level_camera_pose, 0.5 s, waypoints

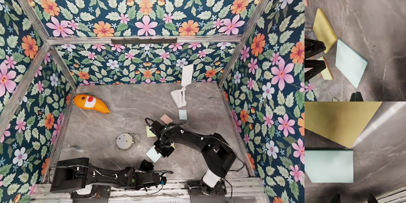R 47 927 280, -17 97 -19, 73 -1 -69, 31. L -11 932 227, 33 71 62, -32 70 -64, 0. Camera 988, 0 82 57, 100 0 0
R512732320483597481573499431031 L497733307533571562468570436000

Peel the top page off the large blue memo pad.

R509743320483597481572499431030
